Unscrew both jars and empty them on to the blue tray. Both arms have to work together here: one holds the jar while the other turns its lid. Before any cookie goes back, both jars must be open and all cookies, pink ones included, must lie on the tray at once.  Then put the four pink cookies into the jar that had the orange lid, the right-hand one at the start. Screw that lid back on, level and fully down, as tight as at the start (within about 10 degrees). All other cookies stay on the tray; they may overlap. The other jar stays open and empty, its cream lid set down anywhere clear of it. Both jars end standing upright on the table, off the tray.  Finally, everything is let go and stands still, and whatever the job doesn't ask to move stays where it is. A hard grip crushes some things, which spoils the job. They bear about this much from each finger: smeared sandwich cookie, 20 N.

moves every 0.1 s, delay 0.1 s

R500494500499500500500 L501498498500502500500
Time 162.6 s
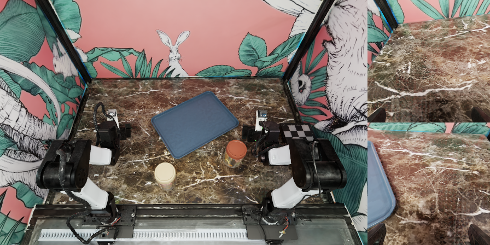C556 R584704383507547588600494495094 L417700382482547586598516512094

R500488501497499500500 L503497496500504500500
R500473502495499499500 L507493491499508500500
R501458504493498499500 L510488488498511500500
R501463502492498499500 L508487489499511500500
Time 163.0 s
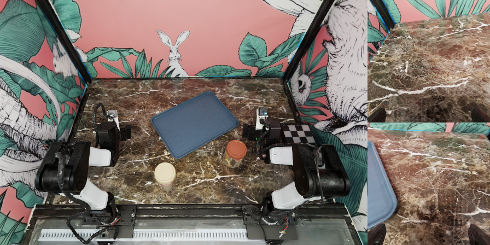C556 R584702383507550587600494495094 L419700381484548586598515509094

R495471493487497499500 L511488487497514500500
R488482483481496498500 L513493483495516500500
R486485481481496498500 L514495482494517500500
R478483476483496498500 L515494482495517500500
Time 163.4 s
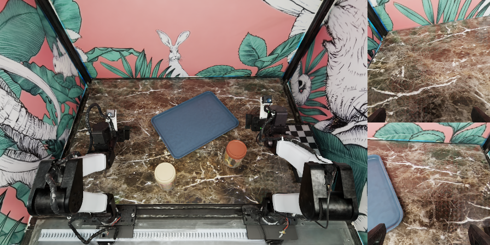C556 R583686385505554584600494497094 L421693377496547588599514497094

R473487471483497498500 L517497481494518500500
R469490467482498497500 L517497480493518499500
R470490466483499498500 L517495480494519499500
R471491466484501498500 L517494481494519499500
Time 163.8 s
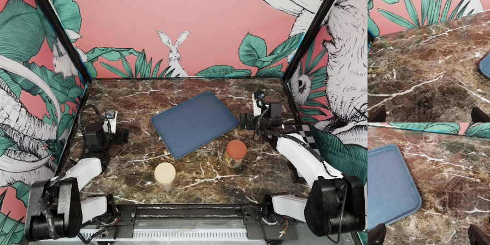C556 R572680379501565576600493505094 L424689372510549586597513482094

R472493464485502497500 L518491482495519499500
R482495472488503498500 L515490488497515500500
R483496472489503498500 L515487488498515500500
R481496472489504498500 L514486488498516499500
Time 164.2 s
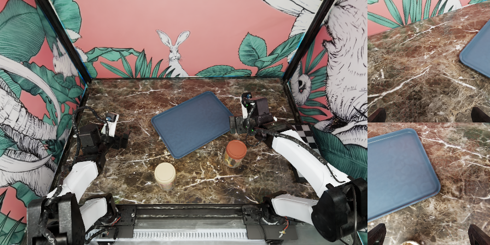C556 R561678372499574568599492510094 L427688367521553582594511468094

R472495469489502497500 L514483486498517499500
R479496476491502498500 L512484489499514499500
R482500477490503497500 L515485487499515499500
R481503475489504496500 L515486485498516499500
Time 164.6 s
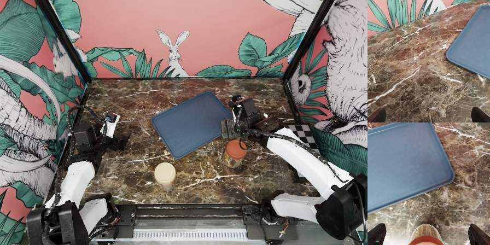C556 R551677364498580560599493512094 L431684364533555577589509455094

R471501471489502496500 L515483484499517499500
R480500477491502497500 L513483488500514499500
R483500477491504497500 L514484486499515499500
R481500475490504497500 L514484484499515499500
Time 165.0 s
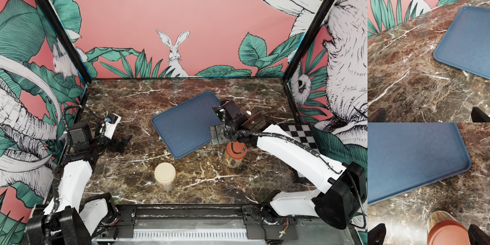C556 R541678357498586551599493515094 L433681360542556571583508445094

R472499472489502496500 L514481483499517499500
R479500477492502497500 L513483485500514499500
R482500477491503496500 L514484484499515498500
R481500474490502496500 L515485482498515498500
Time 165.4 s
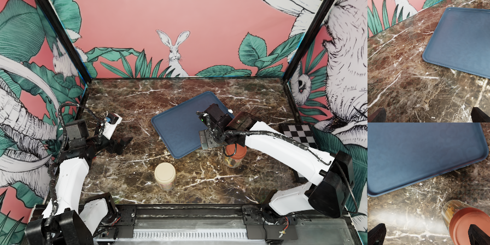C556 R531678350499590543598493517094 L436678357551557564575507435094

R472499471489501496500 L515482481498517497500
R480500476491501497500 L513485484499514497500
R481502474490501496500 L514487483498514497500
R480501472489501496500 L515487481498515497500
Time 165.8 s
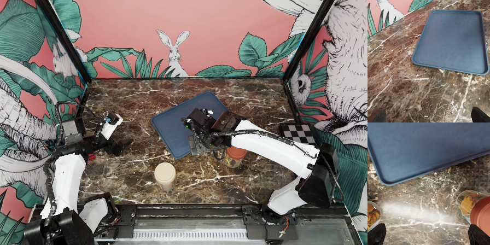C556 R522679343499593536598494519094 L439674353558558557567505426094

R471500469488500496500 L516482480498517497500
R479501474490500496500 L513484483499514497500
R482503474489501496500 L513485481498514496500
R481504472489501495500 L514485480497515496500
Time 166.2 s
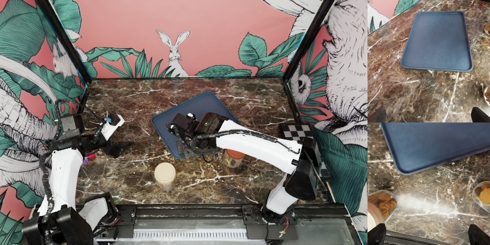C556 R511679337499596528598495521094 L442671350565559548557504418094

R473504468487500495500 L516482479497517496500
R480504473490500496500 L514484482498514496500
R482507472489500495500 L515484479498514495500
R484507472489500495500 L516484478498515495500
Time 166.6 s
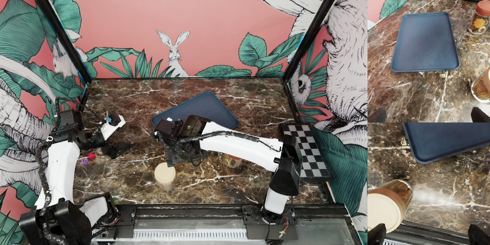C556 R501681330499598519597497522094 L444668346570560538547502412094

R478507472489499495500 L516482479498515495500
R482508473490499495500 L515483481498513495500
R488507477491499494500 L514484481498512495500
R493505480492500495500 L514485483498511495500
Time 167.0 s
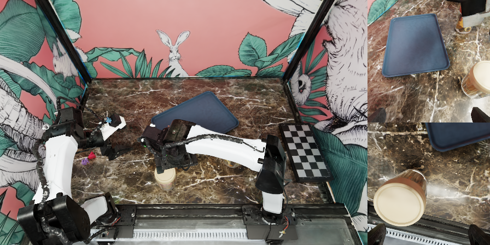C556 R492683323499599511597498524094 L446665343574561530537501407094

R495504483493500495500 L512486485498509495500
R497504484494500495500 L511487487498508494500
R498504485495499494500 L510488488498506494500
R499504486495499494500 L510488489498506494500
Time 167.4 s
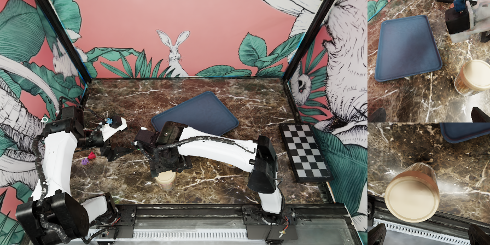C556 R488684320499600505597499524094 L448664341576561524530500405094

R501504488495499495500 L510487490498505495500
R502504489496500495500 L509487491498505495500
R502504489496500495500 L509487491498505495500
R502503490497499495500 L508489492498504495500
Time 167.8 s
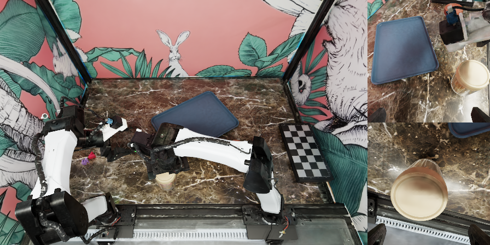C556 R486685318499600503597500525094 L449663339577561521526500404094

R504503491497499495500 L508490492498503495500
R506502492498499494500 L507490493498502495500
R507501493498500495500 L506490494498502495500
R507502494498500495500 L506490494499502495500
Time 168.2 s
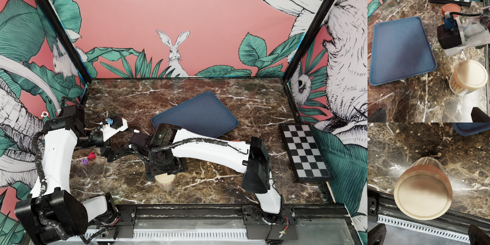C556 R484685317500600502597500525094 L449663339577561519525499403094

R507502494498499495500 L506490494499502495500
R506502495498499495500 L505492495499502495500
R504502496499499497500 L504494497499501496500
R503501498 L503497498
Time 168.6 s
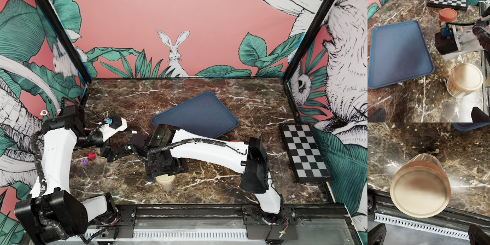C556 R486686316503600500597497525094 L450661338579558518523498403094

R502500499
hold
hold
hold
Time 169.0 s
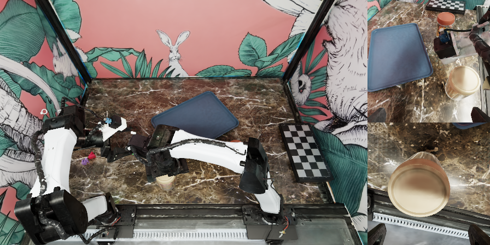C556 R486686316504600500597496526094 L451660337581557517523497403094

R499503499
R497507498
R493516498
R490524499
R490522500
R490522505
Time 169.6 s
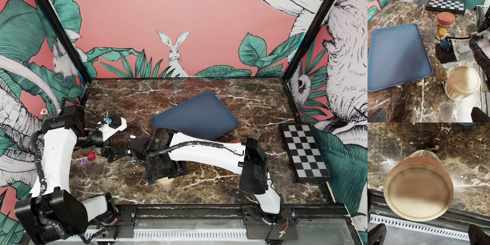C556 R486690315505600499596495527094 L451660337581557517523497403094

R489520508
R490519510
R492518510
R494514511
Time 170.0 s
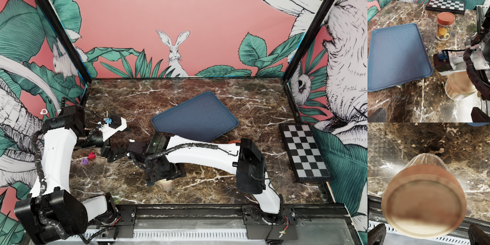C556 R484694315505600500596496526094 L451660337581557517523497403094

R494511512
R495509514
R495508515
R495506513
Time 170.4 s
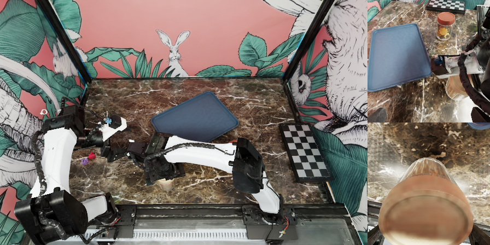C556 R483697317505600499596495526094 L451660337580557517523497403094

R494503512
R493501512
R493500511
R494500510
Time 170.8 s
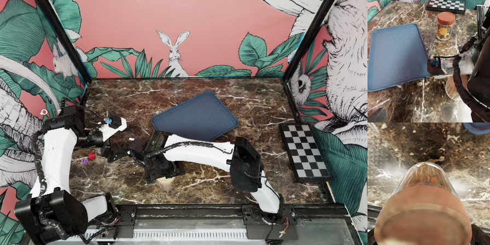C556 R483698318505600499596495526094 L451660337580557517523497403094

R495501508
R495501507
R495501507
R495501507
R496501506
